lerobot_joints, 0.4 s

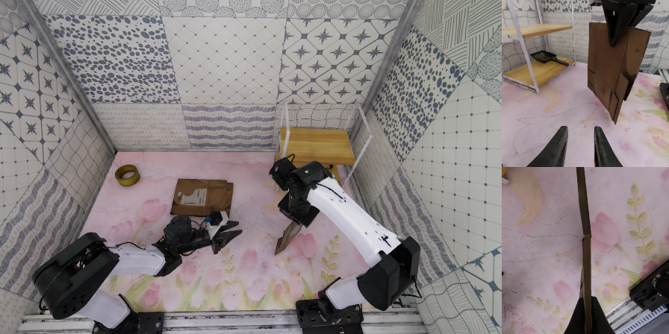R joints 29 80 81 -87 10 74, 224 -215 209, 12 -13 -98, -72 -70 1, 3. L joints -44 89 25 55 28 7, 228 -27 161, 30 -95 -13, -95 -30 -1, 28. Camera -133 -28 888, 64 -7 -76, -7 -100 2
{"right_j1.pos": 28.7, "right_j2.pos": 80.4, "right_j3.pos": 81.0, "right_j4.pos": -87.1, "right_j5.pos": 10.3, "right_j6.pos": 73.9, "right_grip.pos": 4, "left_j1.pos": -44.0, "left_j2.pos": 88.6, "left_j3.pos": 24.7, "left_j4.pos": 55.1, "left_j5.pos": 28.1, "left_j6.pos": 6.5, "left_grip.pos": 31}

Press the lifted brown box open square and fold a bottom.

{"right_j1.pos": 28.4, "right_j2.pos": 80.1, "right_j3.pos": 79.2, "right_j4.pos": -85.3, "right_j5.pos": 9.9, "right_j6.pos": 73.2, "right_grip.pos": 1, "left_j1.pos": -57.8, "left_j2.pos": 91.7, "left_j3.pos": 24.8, "left_j4.pos": 61.5, "left_j5.pos": 9.7, "left_j6.pos": 3.2, "left_grip.pos": 48}
